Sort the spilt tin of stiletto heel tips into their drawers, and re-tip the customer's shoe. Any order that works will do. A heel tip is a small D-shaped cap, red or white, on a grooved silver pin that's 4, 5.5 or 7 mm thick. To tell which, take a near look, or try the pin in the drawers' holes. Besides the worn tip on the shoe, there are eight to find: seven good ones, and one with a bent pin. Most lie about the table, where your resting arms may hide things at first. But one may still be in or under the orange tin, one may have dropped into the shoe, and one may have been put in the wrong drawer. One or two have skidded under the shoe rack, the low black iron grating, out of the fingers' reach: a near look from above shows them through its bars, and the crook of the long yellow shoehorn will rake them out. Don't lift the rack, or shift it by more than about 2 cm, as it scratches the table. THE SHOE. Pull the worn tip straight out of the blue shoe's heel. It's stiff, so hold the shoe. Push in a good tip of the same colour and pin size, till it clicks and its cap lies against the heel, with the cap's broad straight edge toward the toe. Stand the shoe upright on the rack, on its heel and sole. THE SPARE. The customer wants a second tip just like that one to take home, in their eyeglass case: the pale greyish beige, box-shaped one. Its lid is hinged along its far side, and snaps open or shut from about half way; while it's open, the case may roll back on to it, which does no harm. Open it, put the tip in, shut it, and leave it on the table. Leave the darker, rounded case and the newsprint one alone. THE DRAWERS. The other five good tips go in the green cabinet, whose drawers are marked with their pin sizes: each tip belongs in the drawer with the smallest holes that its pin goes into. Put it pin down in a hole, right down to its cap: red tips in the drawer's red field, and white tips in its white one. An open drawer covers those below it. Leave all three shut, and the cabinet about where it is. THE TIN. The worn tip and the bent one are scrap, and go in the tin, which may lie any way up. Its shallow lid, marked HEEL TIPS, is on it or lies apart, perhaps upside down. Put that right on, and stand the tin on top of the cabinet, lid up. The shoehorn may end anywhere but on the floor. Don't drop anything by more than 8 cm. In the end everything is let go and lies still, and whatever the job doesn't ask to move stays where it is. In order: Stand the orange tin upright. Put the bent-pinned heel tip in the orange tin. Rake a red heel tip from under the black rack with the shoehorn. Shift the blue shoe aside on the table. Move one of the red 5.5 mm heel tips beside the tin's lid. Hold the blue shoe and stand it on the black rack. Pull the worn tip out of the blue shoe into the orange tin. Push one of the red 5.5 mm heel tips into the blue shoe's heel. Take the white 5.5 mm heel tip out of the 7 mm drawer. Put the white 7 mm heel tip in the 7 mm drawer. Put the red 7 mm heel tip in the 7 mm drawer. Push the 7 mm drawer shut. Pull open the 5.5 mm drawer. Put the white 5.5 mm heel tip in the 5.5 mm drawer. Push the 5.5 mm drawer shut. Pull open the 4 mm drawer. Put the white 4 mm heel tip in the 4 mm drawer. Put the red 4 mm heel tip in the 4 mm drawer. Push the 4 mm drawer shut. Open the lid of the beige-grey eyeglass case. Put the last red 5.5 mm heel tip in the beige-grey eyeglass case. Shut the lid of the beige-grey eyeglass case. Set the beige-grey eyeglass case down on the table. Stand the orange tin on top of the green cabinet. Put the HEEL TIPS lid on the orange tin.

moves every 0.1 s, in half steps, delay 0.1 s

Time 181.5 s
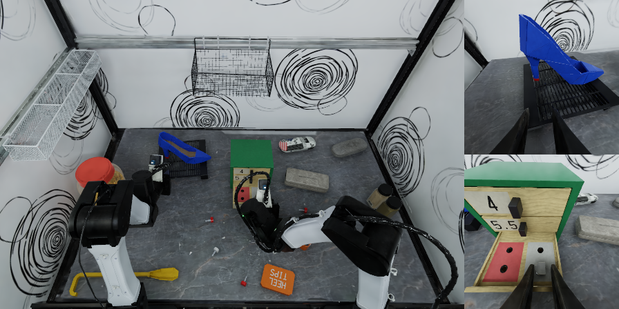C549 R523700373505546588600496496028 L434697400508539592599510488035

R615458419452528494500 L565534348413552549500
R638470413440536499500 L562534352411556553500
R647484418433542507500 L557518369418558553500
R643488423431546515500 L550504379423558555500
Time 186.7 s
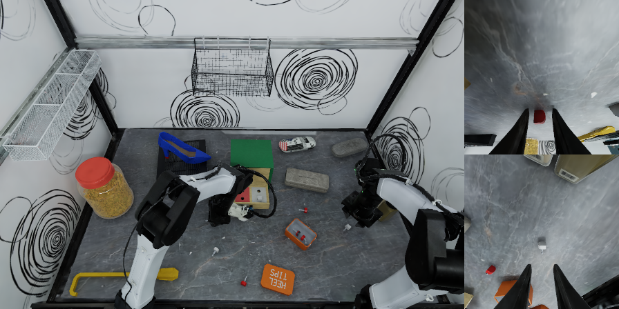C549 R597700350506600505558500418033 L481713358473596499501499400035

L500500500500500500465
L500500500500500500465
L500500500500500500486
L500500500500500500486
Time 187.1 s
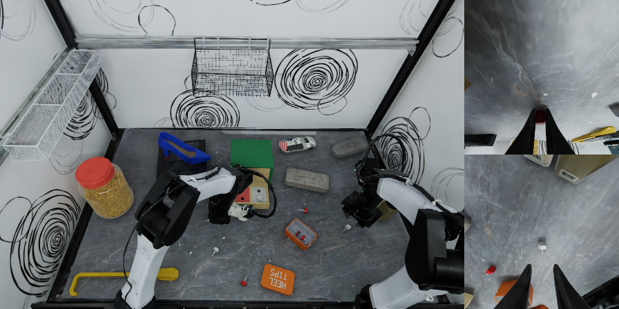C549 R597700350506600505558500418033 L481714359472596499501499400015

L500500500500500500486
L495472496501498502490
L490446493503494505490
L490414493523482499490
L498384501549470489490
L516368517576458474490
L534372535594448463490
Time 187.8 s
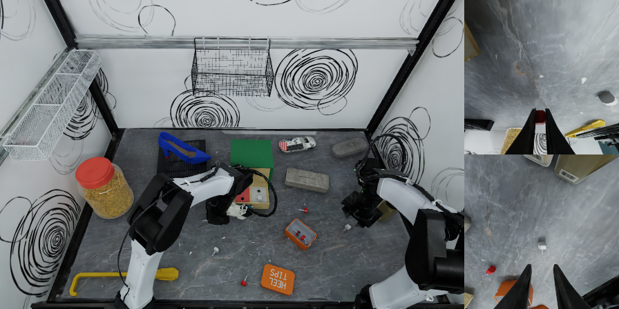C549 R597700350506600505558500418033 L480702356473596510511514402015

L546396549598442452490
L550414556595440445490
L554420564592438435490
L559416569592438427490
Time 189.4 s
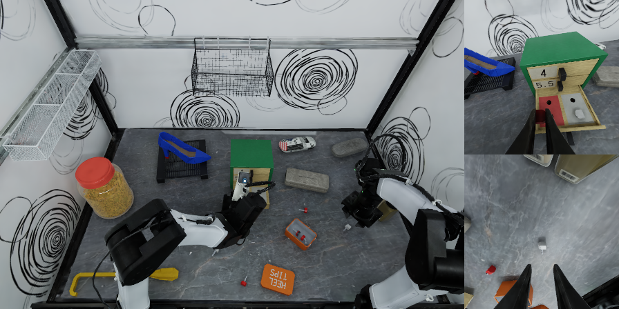C549 R597700350506600505558500418033 L503689375503539592599510493015

L515506519517492478490
L513508512513494485490
L508504507509496490490
L505502504509496492490
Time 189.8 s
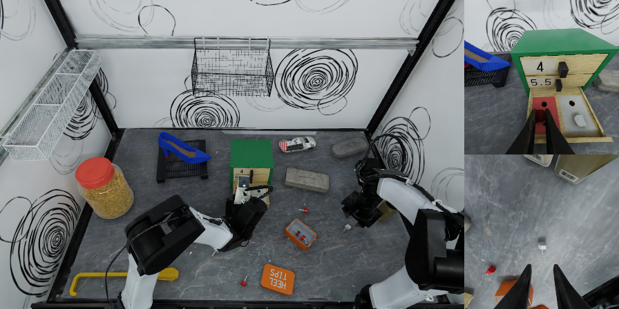C549 R597700350506600505558500418033 L505696377502537593600504496015

L503492505509498492490
L502484507509496492490
L504478509509496490490
L504476509509496490490
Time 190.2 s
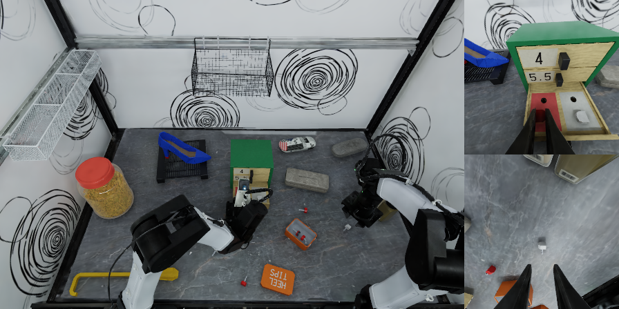C549 R597700350506600505558500418033 L505698376502537593600505496015

L504476509509498492490
L504476509509498492490
L502478507508498494490
L502482507507498496490
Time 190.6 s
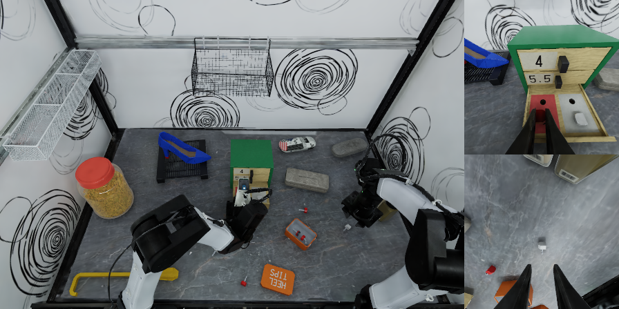C549 R597700350506600505558500418033 L506697377503535594600502496015

L501488504
L499492502
hold
hold
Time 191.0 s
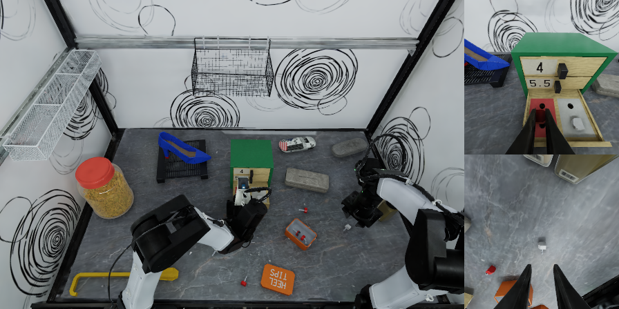C549 R597700350506600505558500418033 L506695377503533595600500497015

hold
hold
L501504498
L503508497
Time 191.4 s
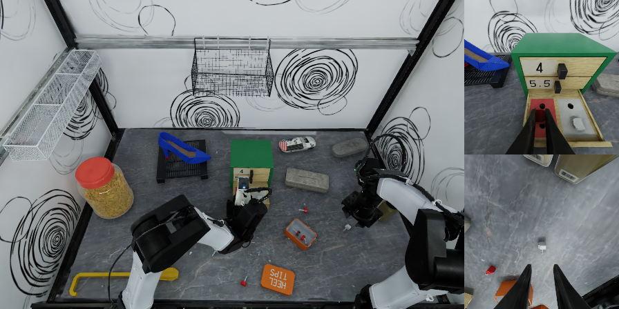C549 R597700350506600505558500418033 L506695377502532595600501497015

L504514495
L506516495
L506518493
L504514495
L503510497
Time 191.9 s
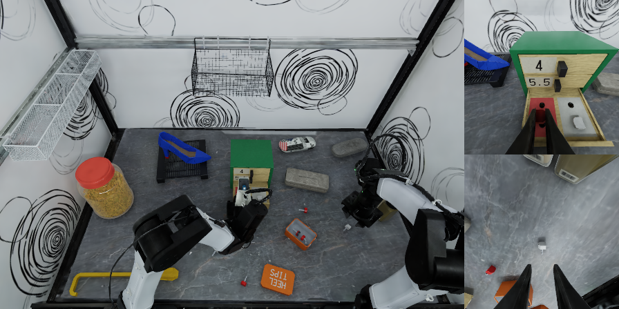C549 R597700350506600505558500418033 L506696377502532595600501497015

L503508497
L503510497
L503512497
L503512497
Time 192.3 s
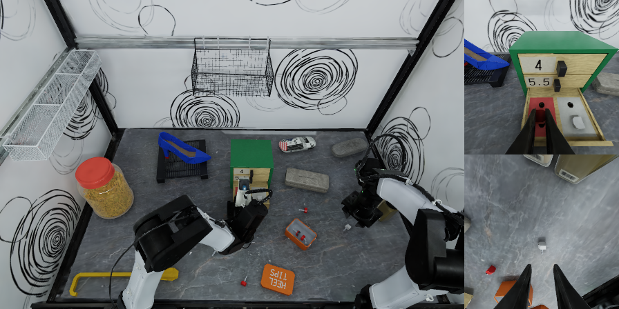C549 R597700350506600505558500418033 L506697377502532595600501497015

L501510498
L500506500
L500506500
L500510500
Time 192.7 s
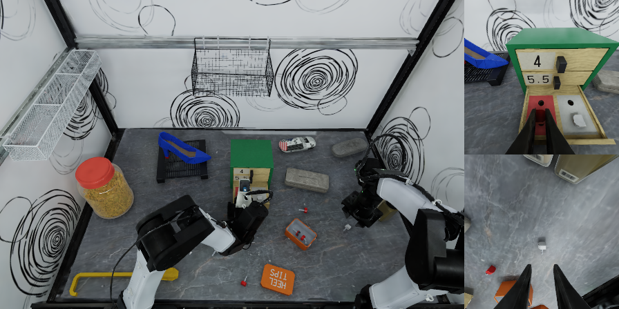C549 R597700350506600505558500418033 L506698377502533595600501497015

L498516499
L498512499
L499510498
L499510498
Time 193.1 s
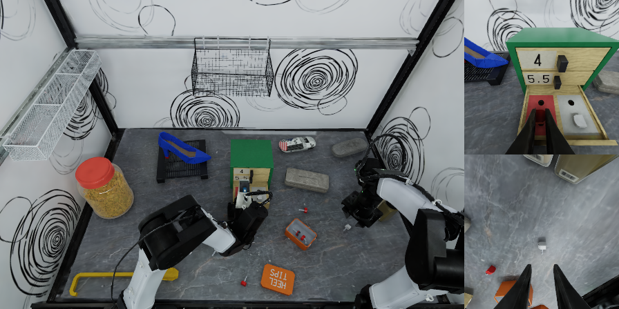C549 R597700350506600505558500418033 L506699377502532595600501498015

L499510498
L499510498
L499510498
L499510498
L499510498
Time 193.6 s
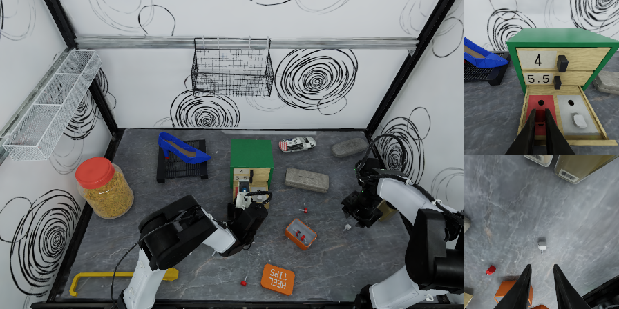C549 R597700350507600505558500418033 L506699377502531595600500498015

L499510498
L501510498
hold
hold
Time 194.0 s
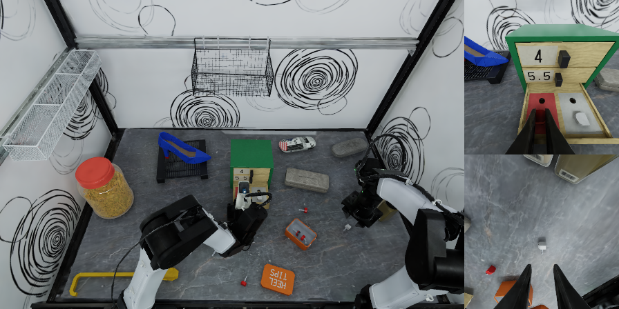C549 R597700350506600505558500418033 L506700377502532595600501497015

hold
L502498501498500499514
L502498501498500499513
L502500501498500501511
hold
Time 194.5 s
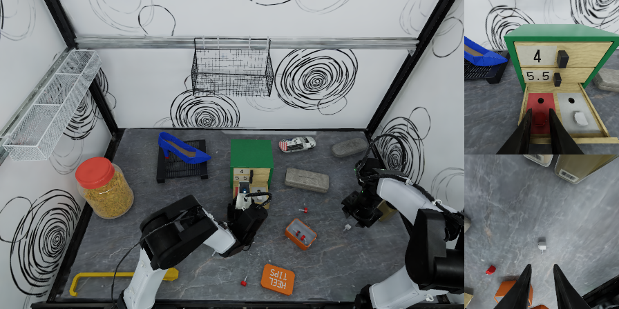C549 R597700350507600505558500418033 L506700377503532595600501497027

hold
hold
L489486486496498505500
L483474474493496508500
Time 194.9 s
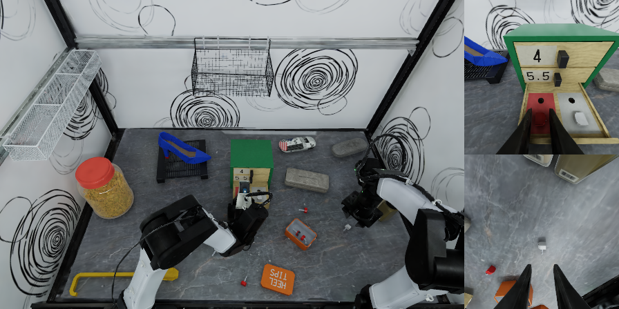C549 R597700350507600505558500418033 L506700377502533594600501497027

L484452456496494505500
L491430445502490499500
L515446429509490490500
L531474415511490484500
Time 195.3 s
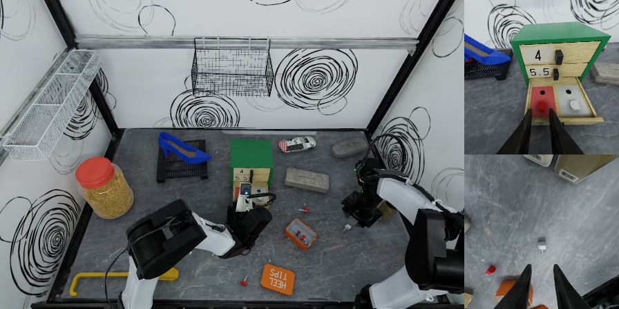C549 R597700350507600505558500418033 L506695370501537593600504497027

L539520432510496486500
L538546457508498488500
L516558496506496495500
L501550519504492499500
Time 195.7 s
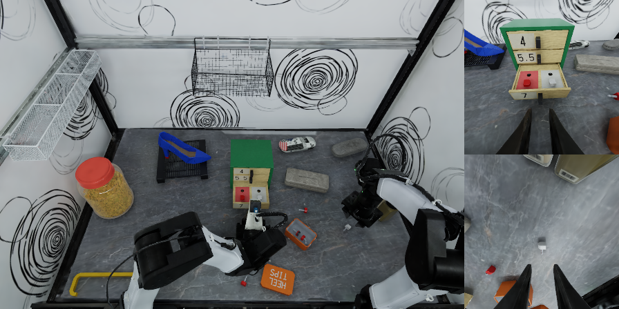C549 R597700350507600505558500418033 L513701357505538592600503493027

L502512521509494492500
L506488521512494489500
L512474516512496487500
L511476514510496488500
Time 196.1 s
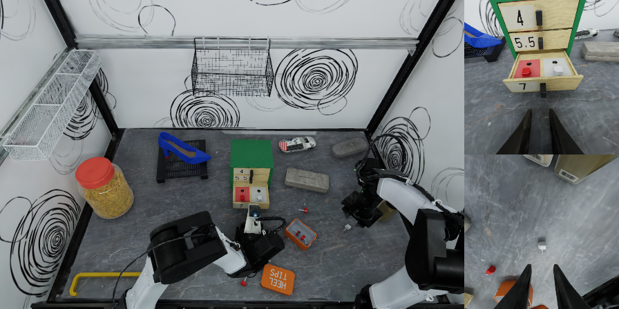C549 R597700350507600505558500418033 L512708358503539592600506495027

L509480513509496490500
L509480513509496490500
L507482512509496492500
L504486509507496496500
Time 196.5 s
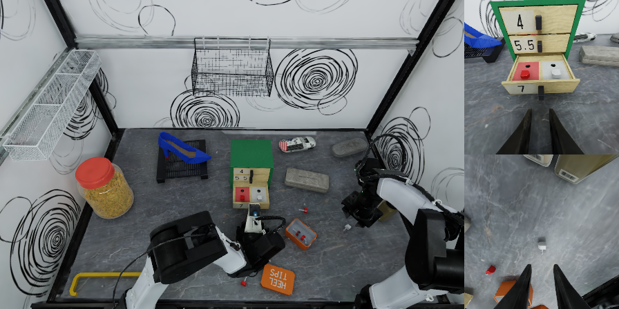C549 R597700350507600505558500418033 L513706359504538593600502495027

L500492506
L499496502
hold
hold
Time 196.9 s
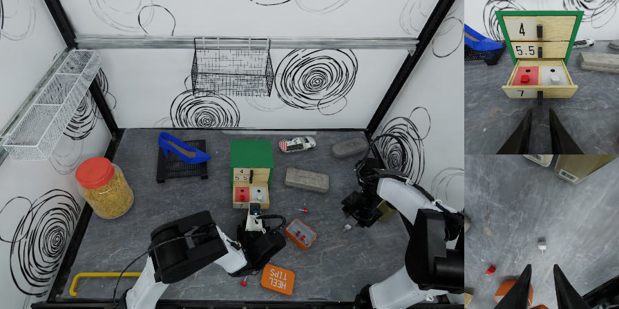C549 R597700350507600505558500418033 L514705360503535594600501497027

hold
hold
L506506521500504500500
L512510543500506500500
L512514566500508500500
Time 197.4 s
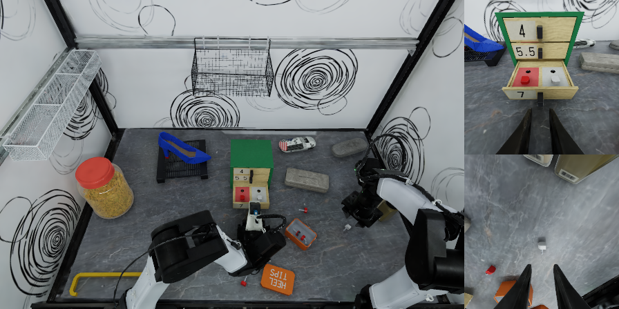C549 R597700350507600505558500418033 L514705362502534594600502497027

L514516573498508499500
L517510578496510499500
L520506581496510499500
L516502580497510497500
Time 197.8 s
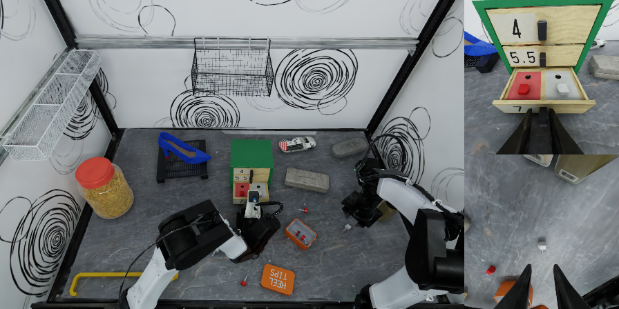C549 R597700350507600505558500418033 L513707374500534594600503499027

L513502577497508497500
L513502562497508497500
L512502551499506498500
L510502538499506498500
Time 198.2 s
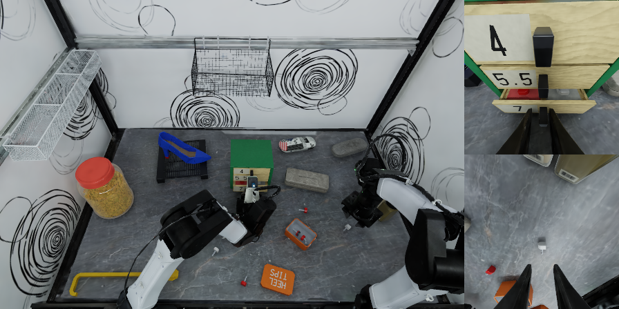C549 R597700350507600505558500418033 L513707387500535594600503499027

L507500531499504496500
L509500519
L509500511
L508500509
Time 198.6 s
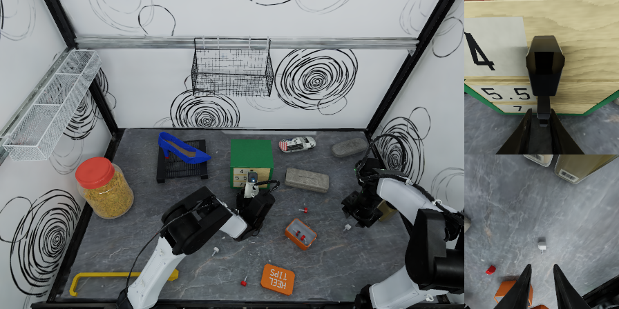C549 R597700350507600505558500418033 L513707391500534594600502499027

L508500509
L508500509
L508500509
L506500508
L506500508
L506500508
L506500508
L506500508
L506500508
L506500508
L503496484501500496500
L498494458501496496500
L496492430498498499500
L492488406494500505500
L500442421497502503500
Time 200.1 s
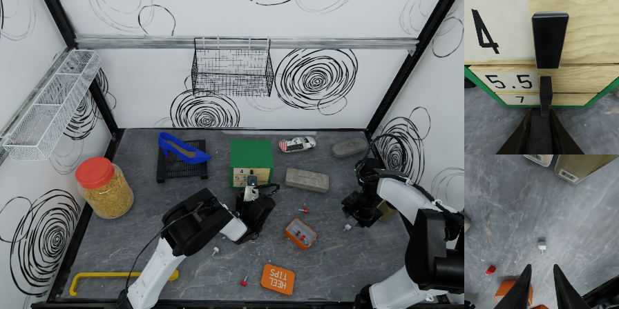C549 R597700350507600505558500418033 L513710386499536593600504499027

L504400449501502498500
L499396496505498491500
L492420521505496489500
L490460520504496495500
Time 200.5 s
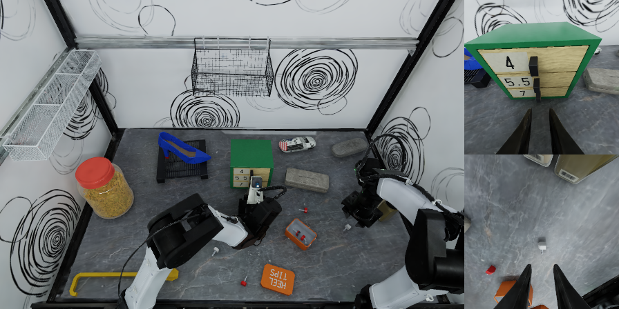C549 R597700350507600505558500418033 L515696381503535594600502496027

L491482508
L500490494
L503490488
L503490488
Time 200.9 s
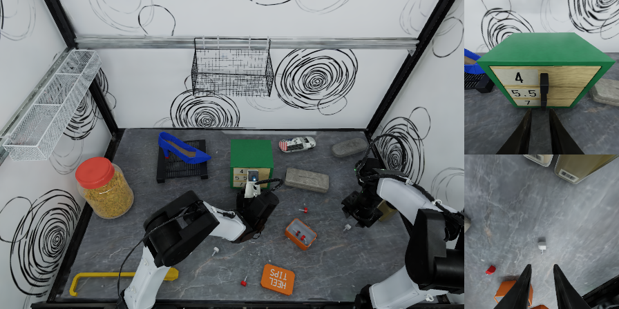C549 R597700350507600505558500418033 L513696383500535594600502499027

L503490488
L503490488
L503490490
L502490492
L499496496
L497502497
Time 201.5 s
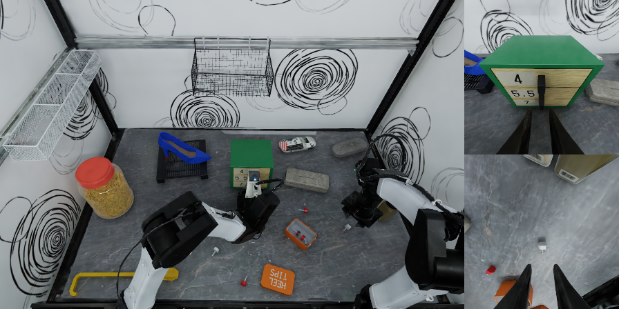C549 R597700350507600505558500418033 L514694382502534594600501498027

L497506497
L499504498
hold
hold
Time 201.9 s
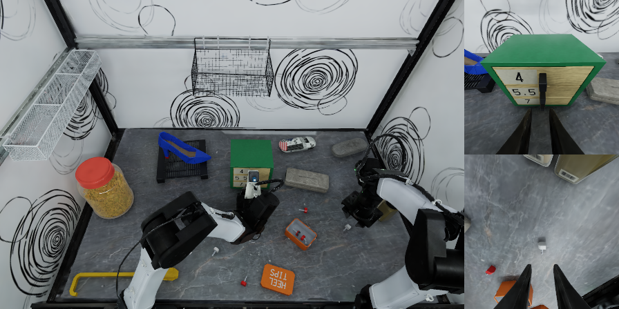C549 R597700350507600505558500418033 L513694382502535594600501498027

hold
L505506518501502498500
L510510536501504498500
L509516548
L506520556501498498500
L503524540
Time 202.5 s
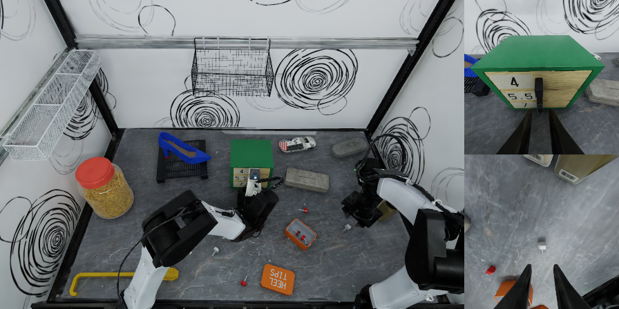C549 R597700350507600505558500418033 L514694385504535594600501496027

L503520524
L504516514
L505514512
L505514512
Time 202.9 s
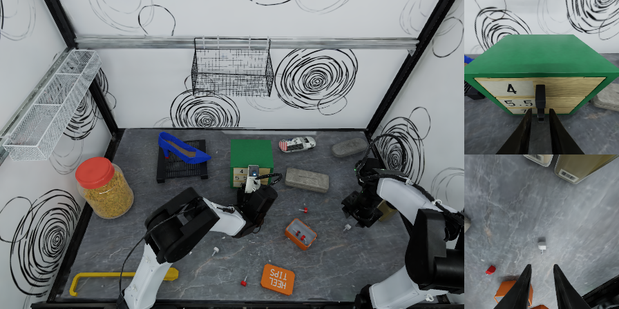C549 R597700350507600505558500418034 L514695388503535594600501497027

L505514512
L504514509
L500508508
L498500506
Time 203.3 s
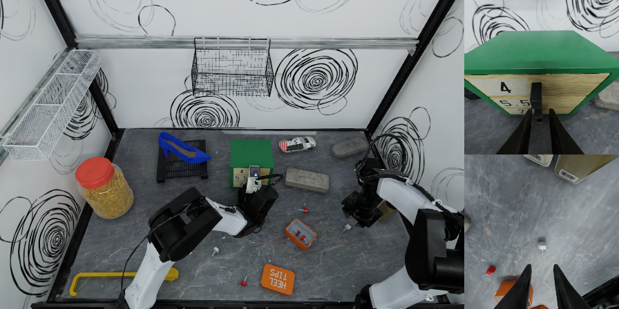C549 R597700350507600505558500418034 L515697388503536593600501496027

L499496504
L501496502
hold
hold
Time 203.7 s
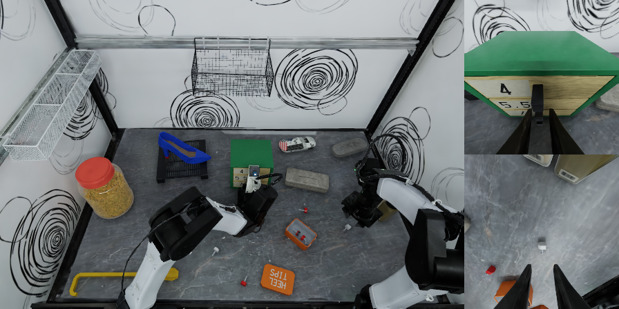C549 R597700350507600505558500418034 L515697389503535594600501497027

hold
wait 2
L498502499500500500494
L498502499500500500494
L498502499500500500488
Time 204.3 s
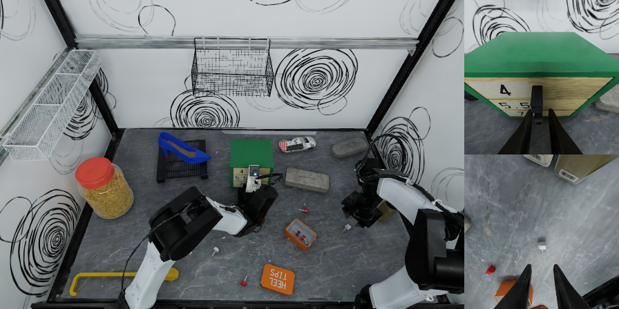C549 R597700350507600505558500418034 L515697389503535594600500497023

L498502499500500500488
L498502499500500500490
L502502499498502499493
L503502497498502499494
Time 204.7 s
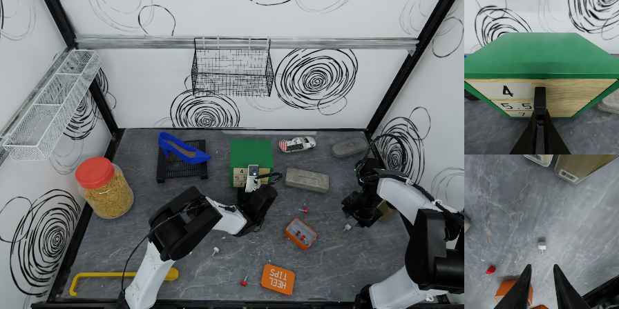C549 R597700350507600505558500418034 L514697389502534594600501498010

L505502497498502499495
L503502497500502500495
L499500475501498498504
L493500454501494498500
L491502431
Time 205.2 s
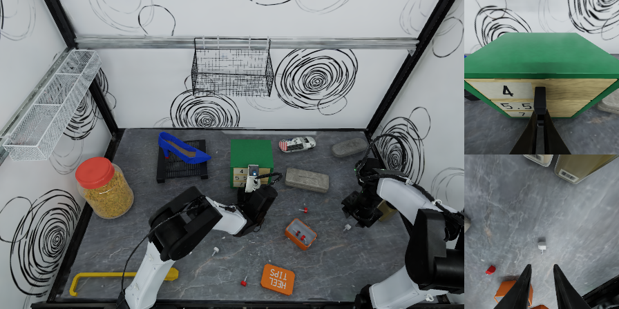C549 R597700350507600505558500418034 L514697389502534594600501498010

L490502414
L489502409
L489504411
L494502421498498501500
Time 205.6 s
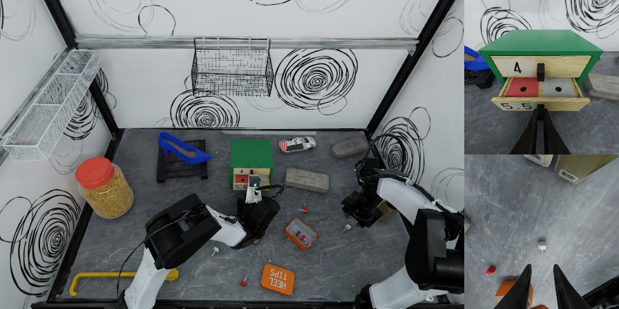C549 R597700350507600505558500418034 L514697378502534594600500498010

L499502431498502501500
L500502452
L499502466
L500502477
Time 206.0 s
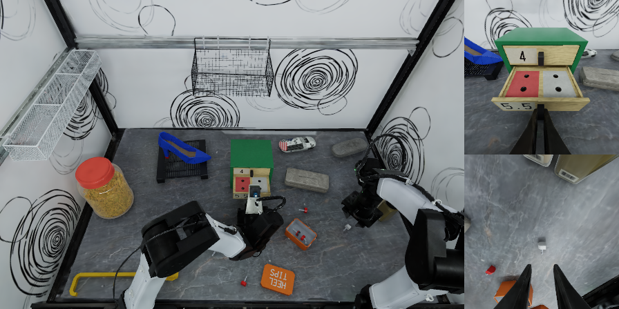C549 R597700350507600505558500418034 L514697370502533594600501498010

L499502481
L499502481
L501502484
L499502489
